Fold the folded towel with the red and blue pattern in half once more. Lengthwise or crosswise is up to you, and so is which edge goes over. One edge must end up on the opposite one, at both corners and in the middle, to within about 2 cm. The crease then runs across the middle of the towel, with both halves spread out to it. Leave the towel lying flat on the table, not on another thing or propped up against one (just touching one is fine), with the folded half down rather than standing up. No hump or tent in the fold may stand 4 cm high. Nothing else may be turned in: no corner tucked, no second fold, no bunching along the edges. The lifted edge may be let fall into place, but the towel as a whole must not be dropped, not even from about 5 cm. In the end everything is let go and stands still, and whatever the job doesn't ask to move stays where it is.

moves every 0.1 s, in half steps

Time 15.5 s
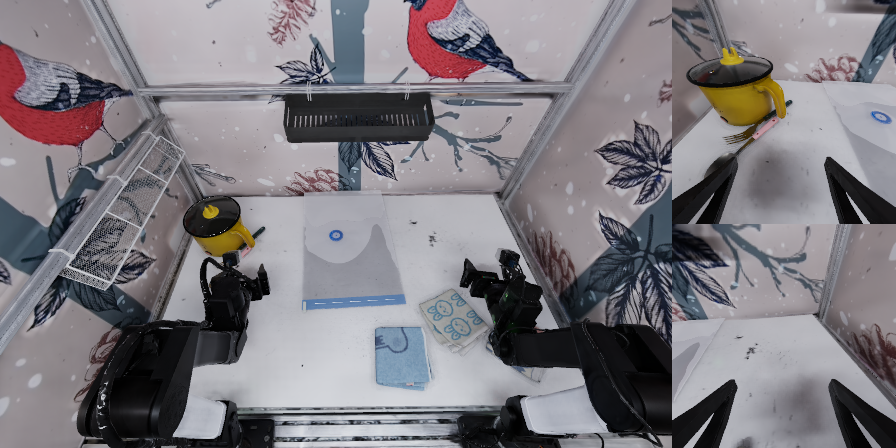C550 R600671358513522597599501487091 L435676357488533594599499513091

R514506476487506506460
R527512454471512511460
R536516434459516516468
R540536423450518521489
R537560420438518525494
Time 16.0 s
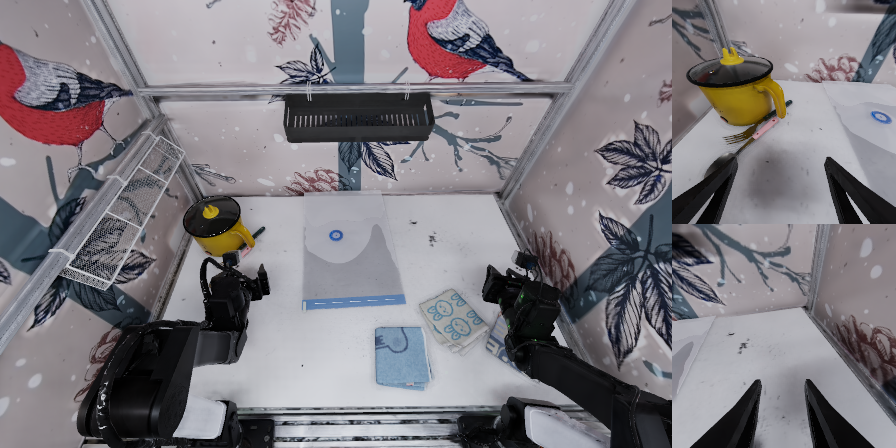C550 R606667349519533592598504478042 L435676357488533594599499513091

R536568418434518526500
R534562415432516528500
R531556412435516528500
R527550407438516528500
R523546406440516528500
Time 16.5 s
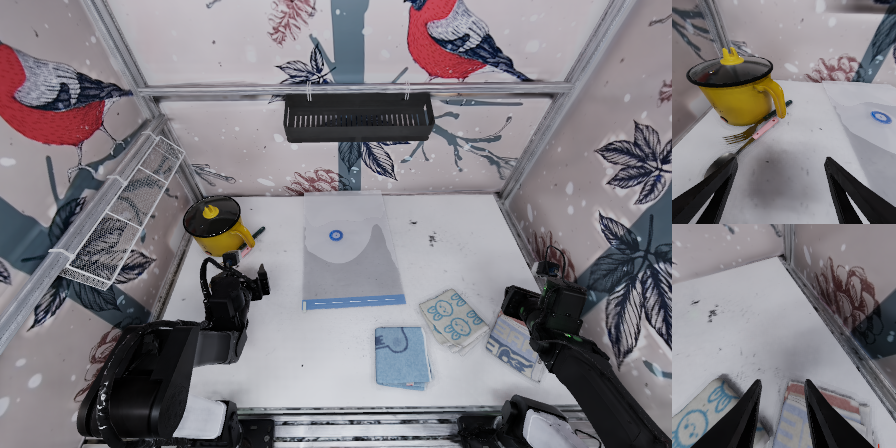C550 R616674335524565572593507463041 L435676357488533594599499513091

R523538406442516527500
R523530408444514526500
R521528410444512526500
R520528408444512526500
R516526412448510525500
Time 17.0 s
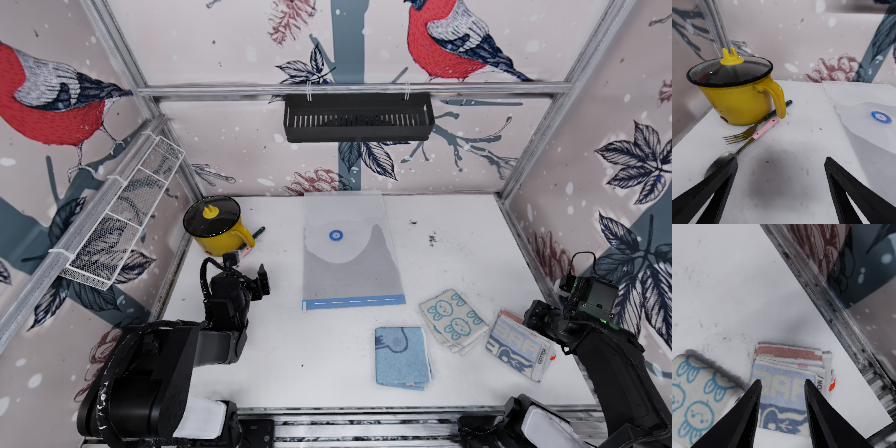C550 R624679320521587544585506448041 L435676357488533594599499513091

R512520423454508523500
R506514435461504519500
R499506454475500513500
R499502462478500511500
R500500466482502510500
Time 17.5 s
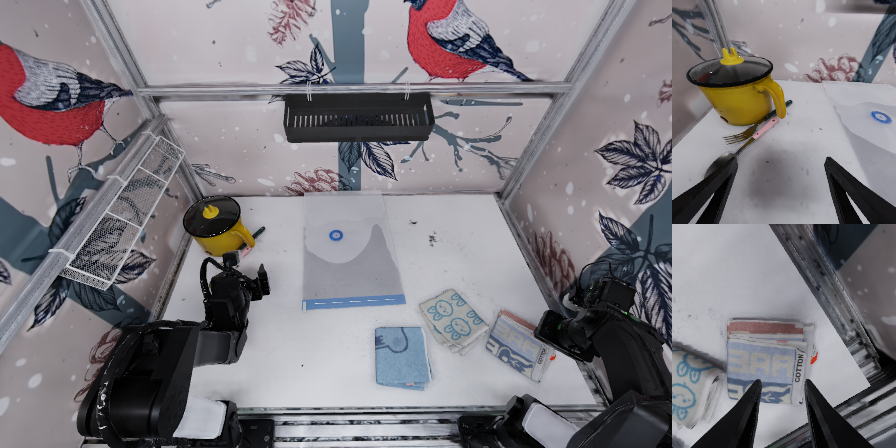C550 R627682311515595526582503443041 L435676357488533594599499513091

R506498469481502508500
R504498471484502508500
R504498473484502508500
R504498473484502506500
R504498473484502506500
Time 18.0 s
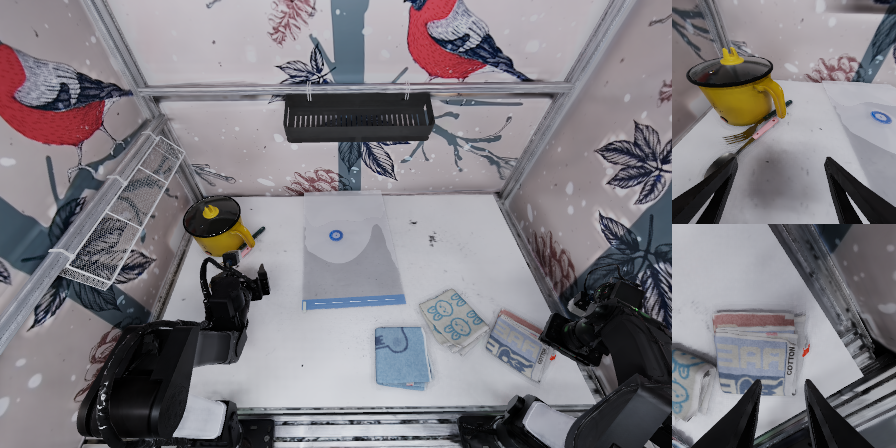C550 R628683307512597519581502441041 L435676357488533594599499513091

R502496475485502504500
R502496480488502505500
R499494486491500505500
R498494488493500504500
R498494488494500502500
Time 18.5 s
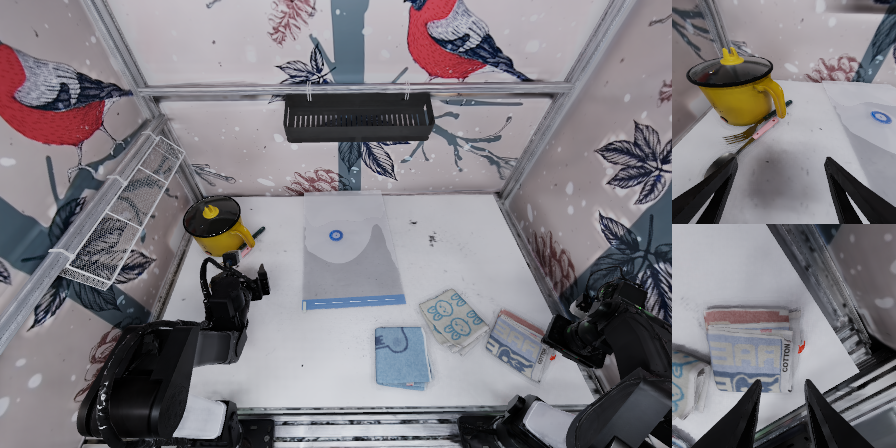C550 R629683306511598516580501440041 L435676357488533594599499513091

R498494491494500502500
R498494491
R498496494
R499500496
hold
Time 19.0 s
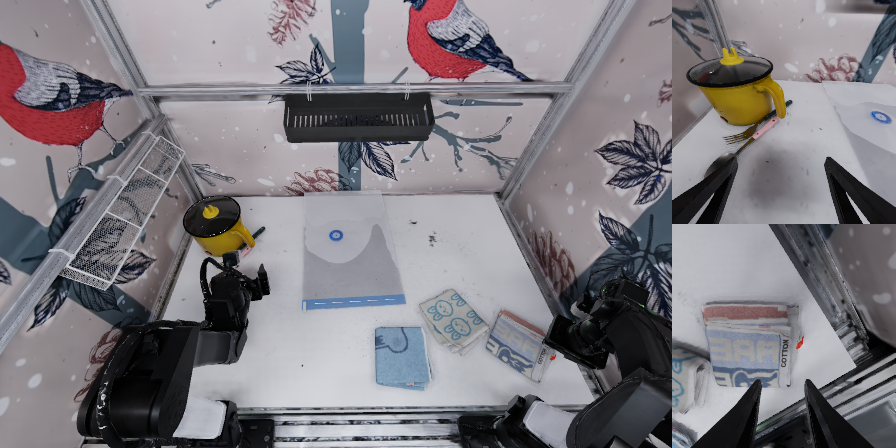C550 R629682305510599513580500440041 L435676357488533594599499513091

hold
hold
hold
R509522498
R516540494
R518554493
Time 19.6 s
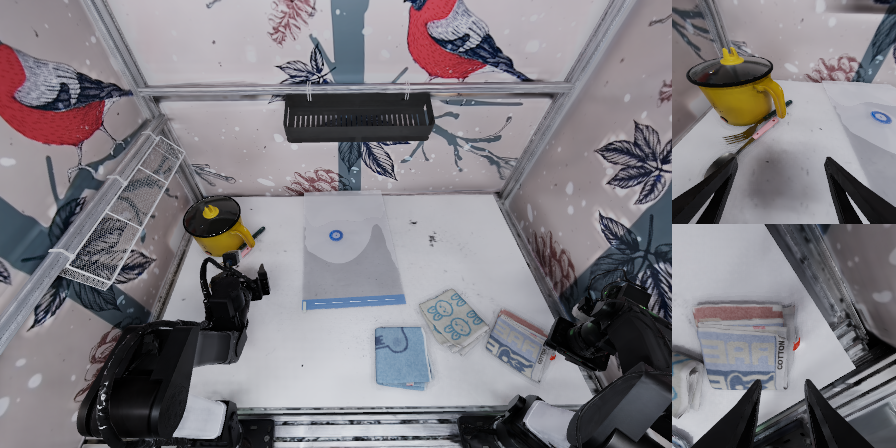C550 R630685303509599512579500439041 L435676357488533594599499513091

R512554493
R512546498
R508536501
R504532502
R498530501
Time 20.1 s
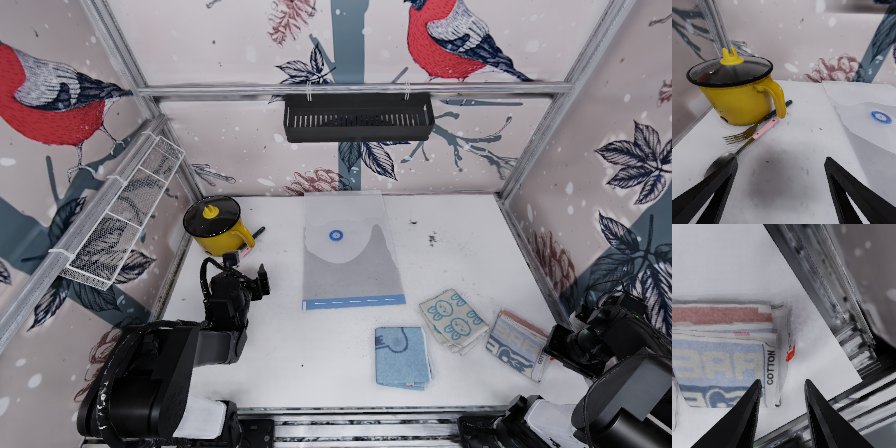C550 R633691302510599512580499440041 L435676357488533594599499513091

R496530501
R496526501
R494526499
R494526499
R493524498
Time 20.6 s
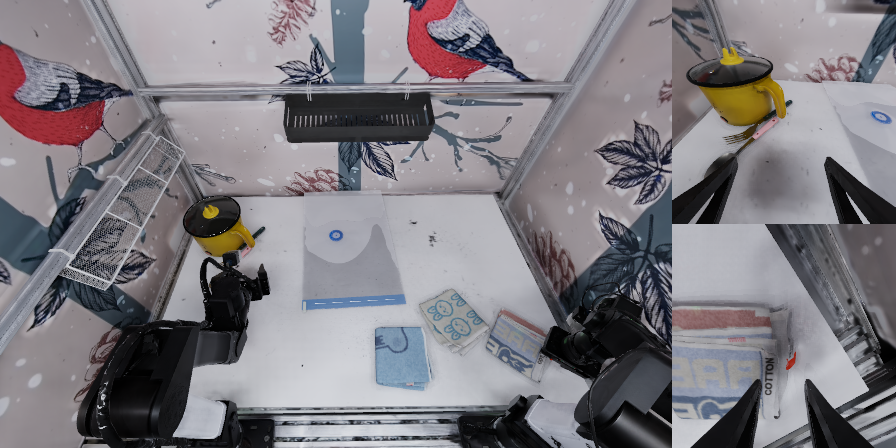C550 R633695303510599512580499440041 L435676357488533594599499513091

R493518498
R493514498
R492512496
R491512495
R491512495
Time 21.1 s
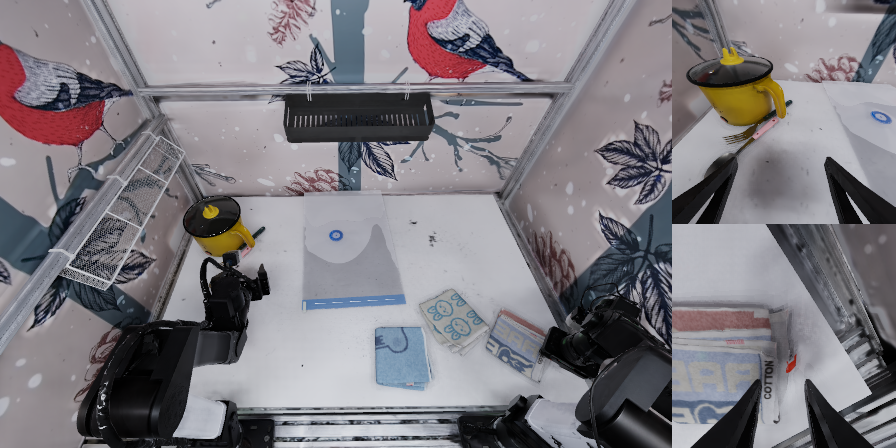C550 R633696303510599513580499440041 L435676357488533594599499513091

R492510496
R494506499
hold
hold
hold
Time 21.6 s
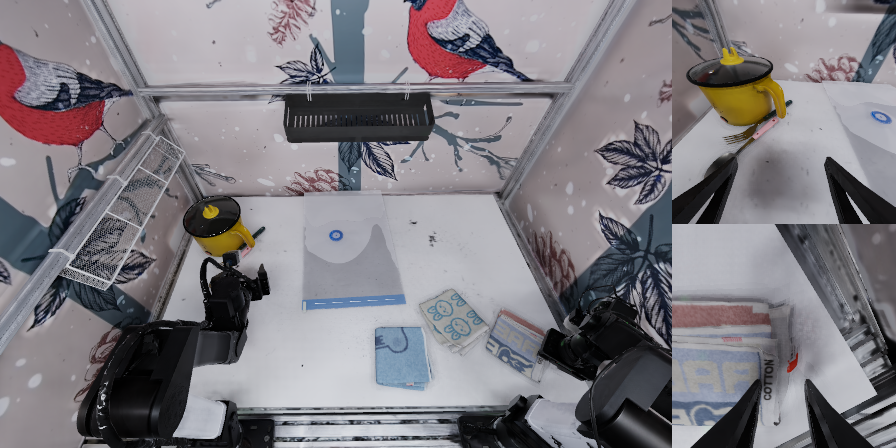C550 R632697302510599512580499440041 L435676357488533594599499513091

hold
R498500504501500502460
R496500508500502500460
R498498507500502500483
R499498506500502500492
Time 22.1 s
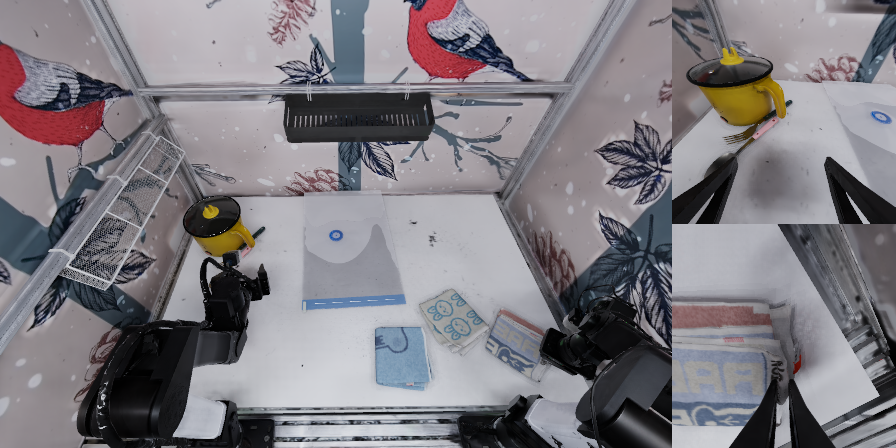C550 R632697303510599513580500440010 L435676357488533594599499513091

R498464504500500500492
R497432505500500500492
R501432507
R499450506
R493480498
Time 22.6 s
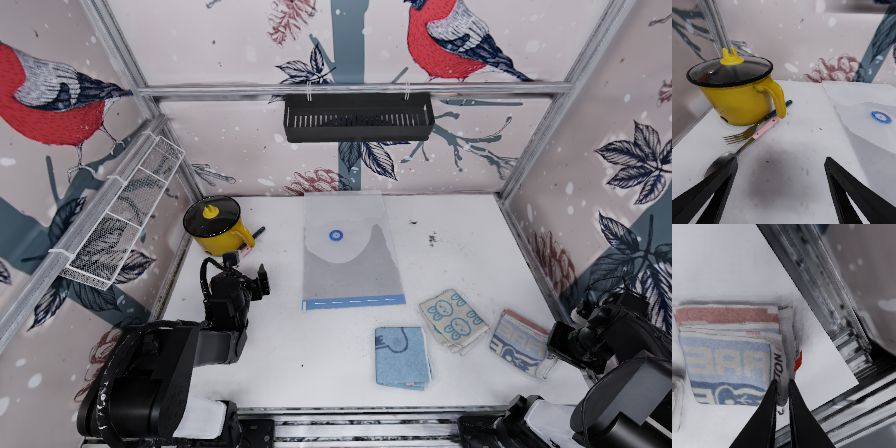C550 R633689304511598514580499440010 L435676357488533594599499513091

R492490496
R496490501
R497488503
R499488506
R502490506
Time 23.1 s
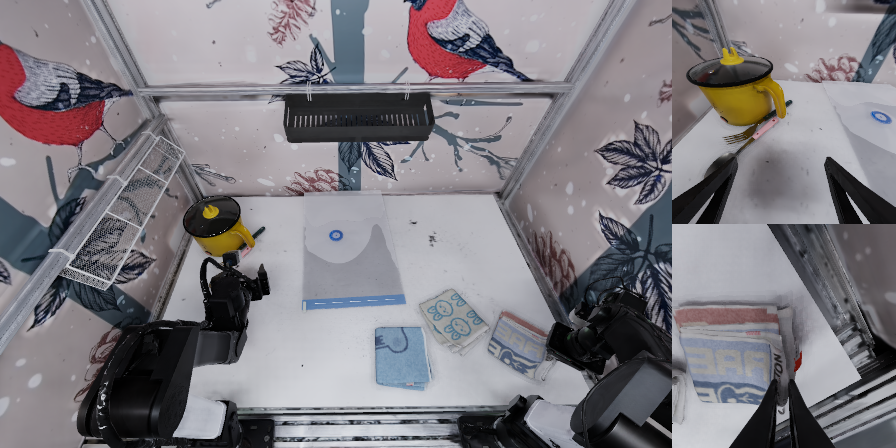C550 R632689303509599512580500440010 L435676357488533594599499513091

R504492505
R504494502
R504496502
hold
hold
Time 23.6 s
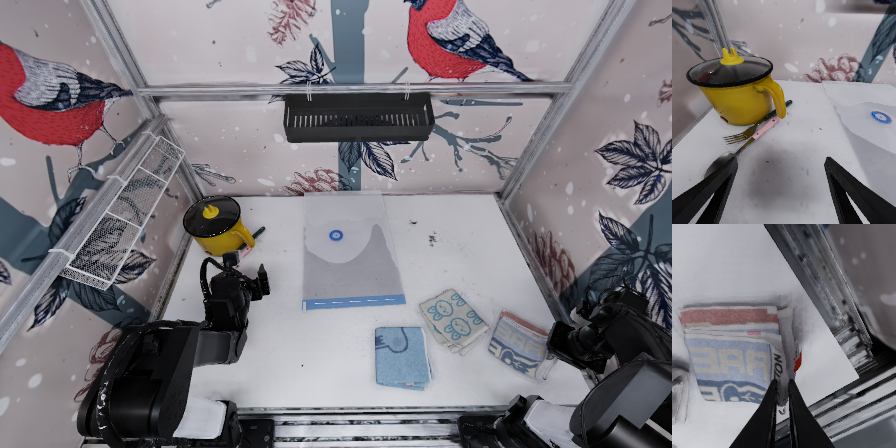C550 R632688303510599513580500440010 L435676357488533594599499513091

hold
R503470500497500497492
R503438500496500493492
R491430508491500486492
R474444509484500484492
R455476509475504482492
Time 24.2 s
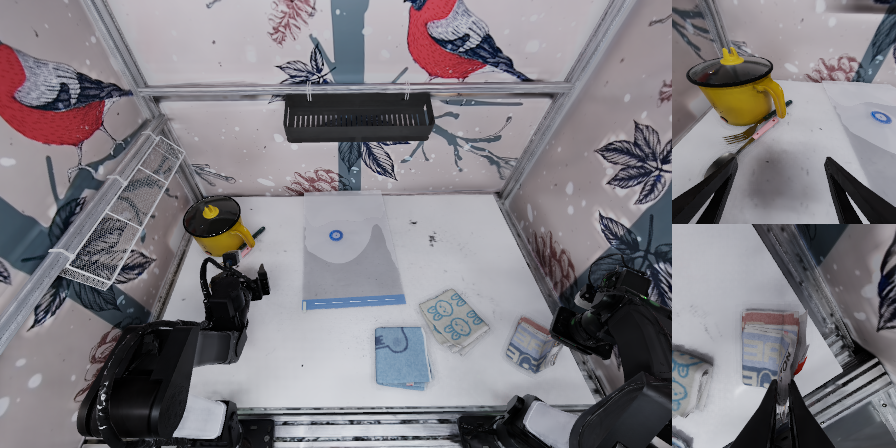C550 R630677309517598514582494443010 L435676357488533594599499513091

R454494507468508477492
R456508510466512468492
R463516515464516460492
R467528517463518452492
R471530519464518447492
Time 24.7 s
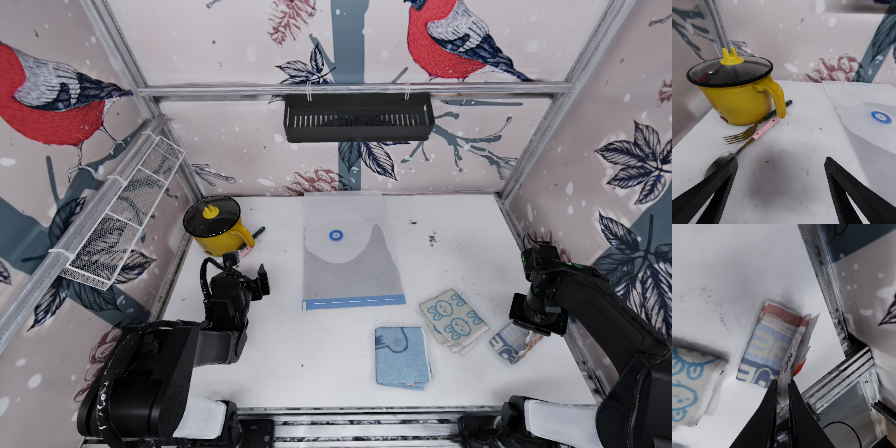C550 R616680316533594495581469450010 L435676357488533594599499513091

R477534519469518443492
R480534517470516442492
R495520507480514454492
R498516501480512457492
R503512497483510460492
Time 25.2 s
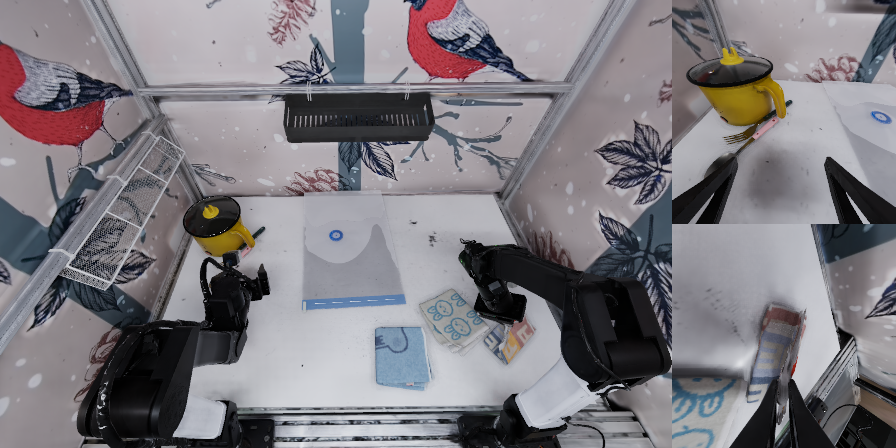C550 R609687322554582480568444452010 L435676357488533594599499513091

R497516500478504461492
R501514492478502467492
R505506488480502470492
R510504487481502474492
R509504485480500475492
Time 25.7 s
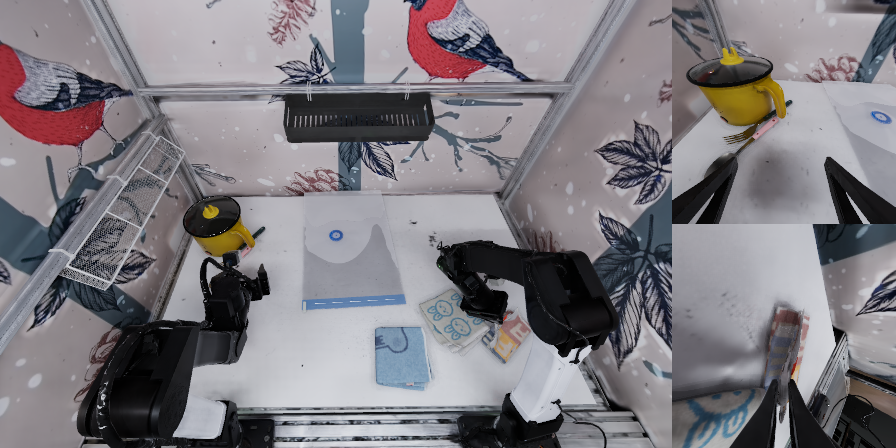C550 R606691324563573473559433455010 L435676357488533594599499513091

R509506485481498477492
R507504486479498478492
R507504486479496478492
R507502486479496478492
R512498483482496481492
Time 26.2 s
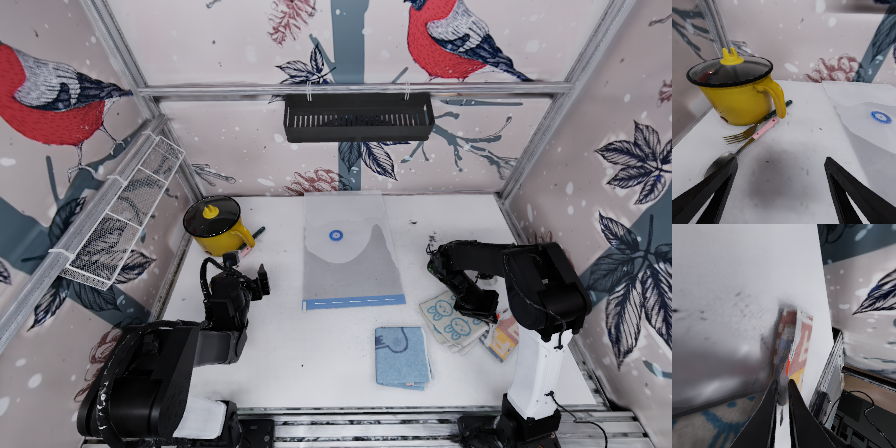C550 R604694326568567470554427458010 L435676357488533594599499513091

R515494480484496484492
R516490482486496486492
R516490482484496487492
R515490480484496487492
R516492482484496487492
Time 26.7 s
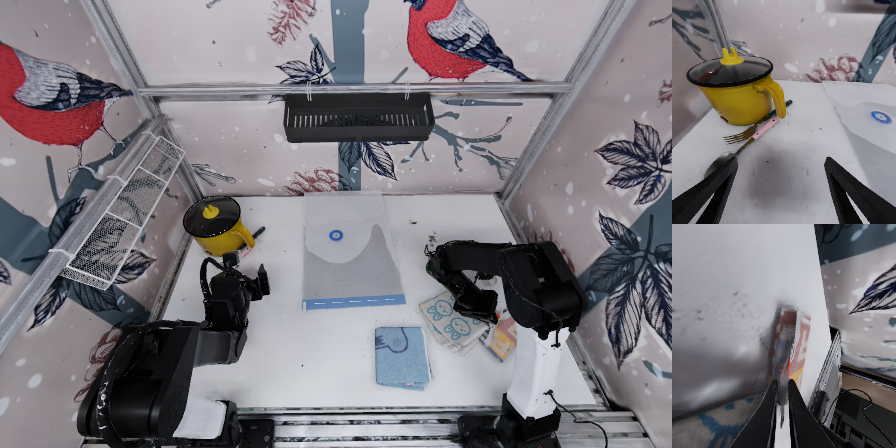C550 R605694325569565469552425459009 L435676357488533594599499513091

R514494483487496490492
R510494487489496493492
R505496491495498497492
R504498492
R501502494
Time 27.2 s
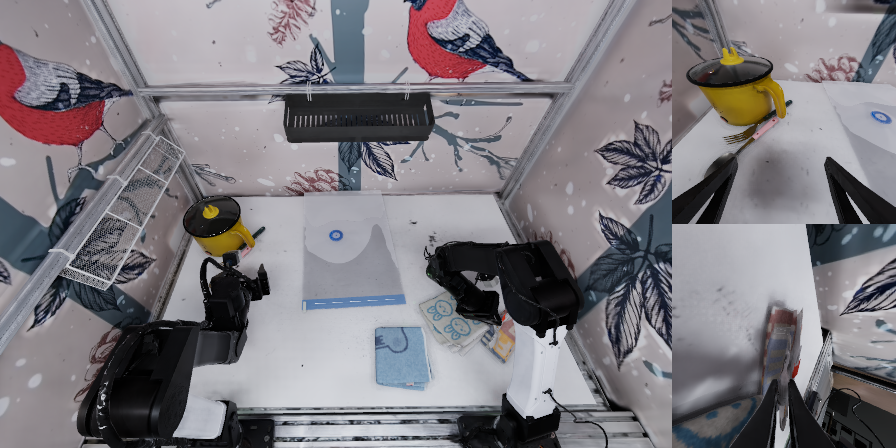C550 R606693324572561467549421463009 L435676357488533594599499513091

R501502494
hold
hold
hold
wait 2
R498502501501500502518
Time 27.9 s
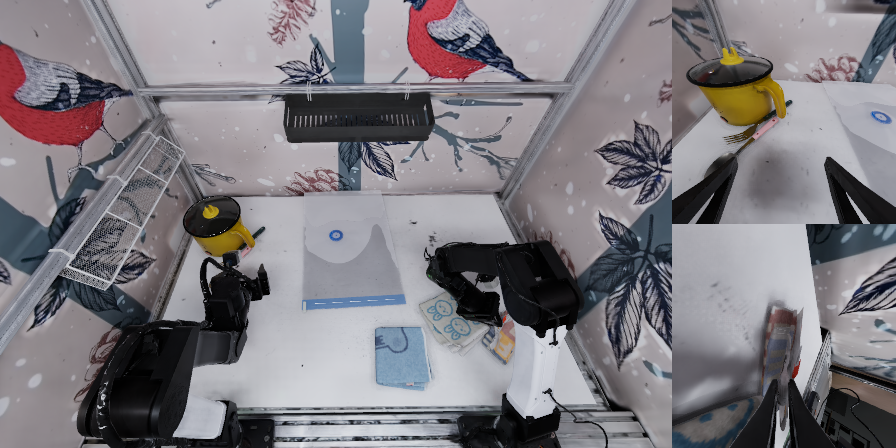C550 R607693323572560467549421464010 L435676357488533594599499513091

R498502501501500502518
R498502501501500502515
hold
hold
hold
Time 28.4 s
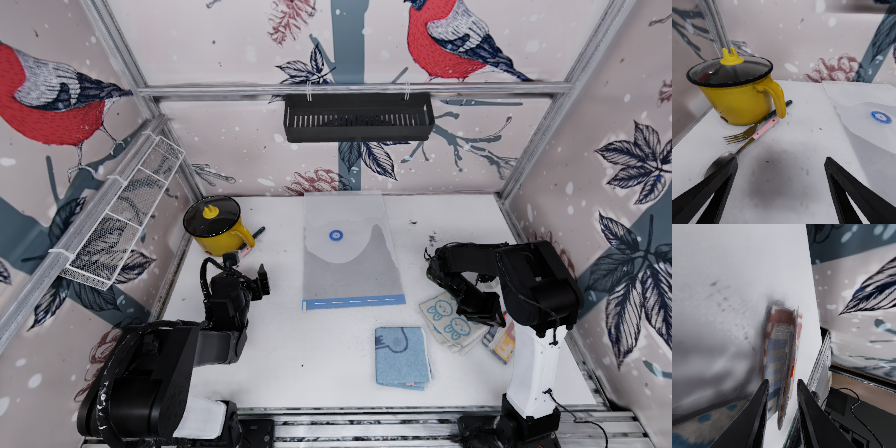C550 R607693323573560467549421464026 L435676357488533594599499513091

R488482510
R478460518
R475424520506500508500
R479392515510502512500
R488372502515504521500
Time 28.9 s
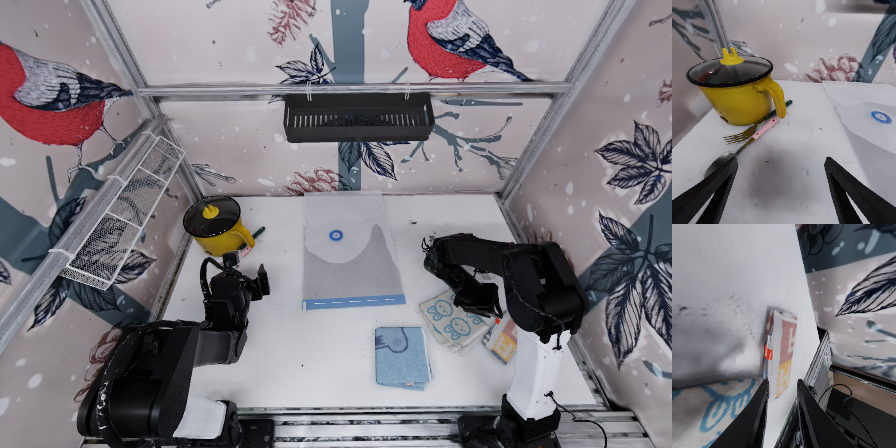C550 R603684327570565471553425460026 L435676357488533594599499513091

R495362497516502526500
R501402492509502521500
R503446487497502513500
R505482488492502506500
R502494493493502504500
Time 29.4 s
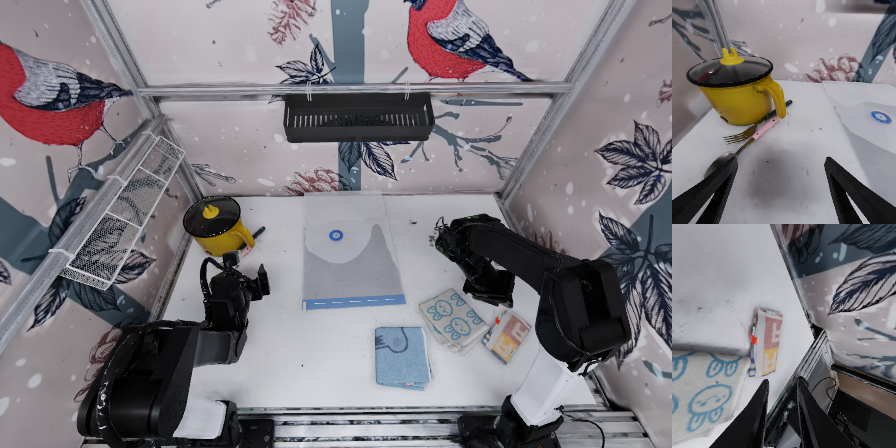C550 R602670327564573476560433455026 L435676357488533594599499513091

R503494497
R503494497
R503494500
R501496502
hold
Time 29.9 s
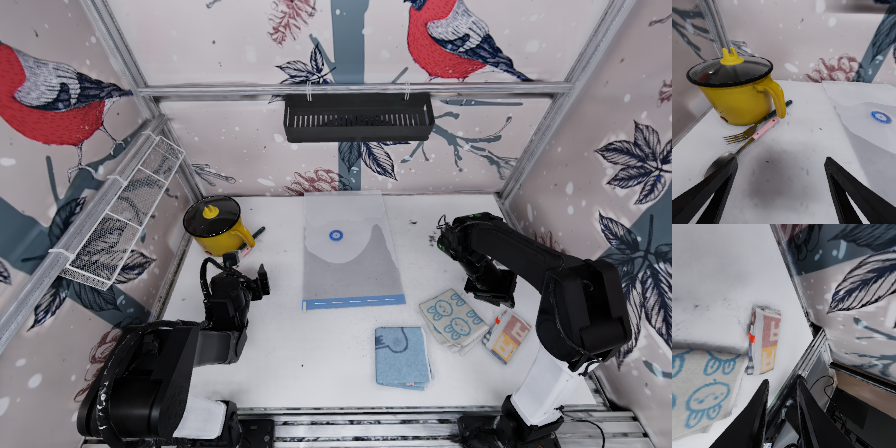C550 R602669326563573474560433456026 L435676357488533594599499513091

hold
hold
hold
hold
hold
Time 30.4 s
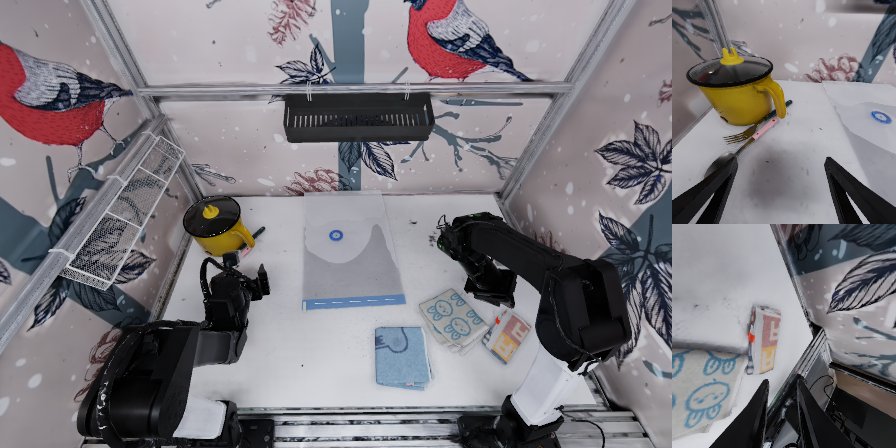C550 R602669326563573474560433456026 L435676357488533594599499513091

hold
hold
hold
hold
hold
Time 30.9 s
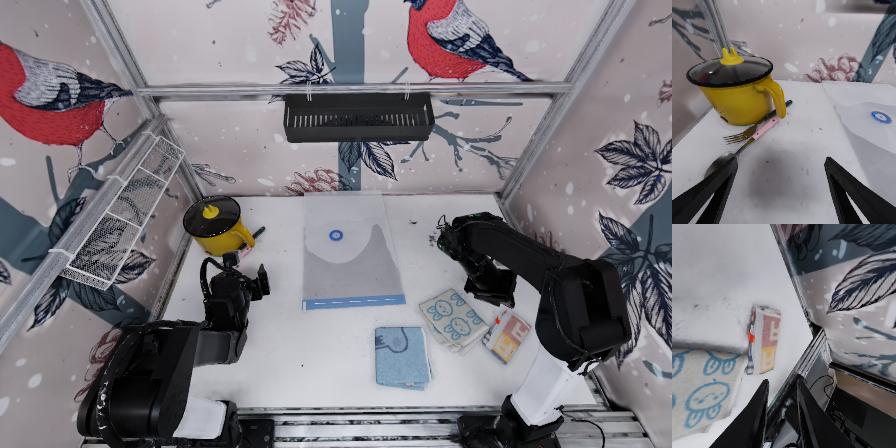C550 R602669326563573474560433456026 L435676357488533594599499513091

hold
hold
hold
hold
hold
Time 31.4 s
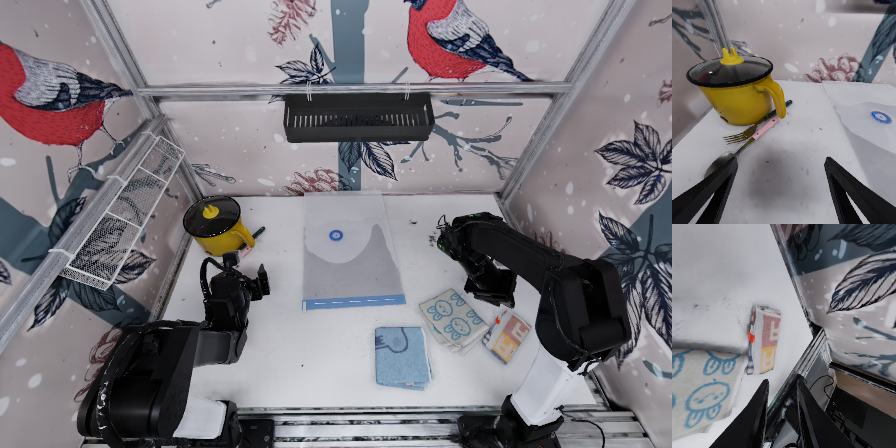C550 R602669326563573474560433456026 L435676357488533594599499513091

done
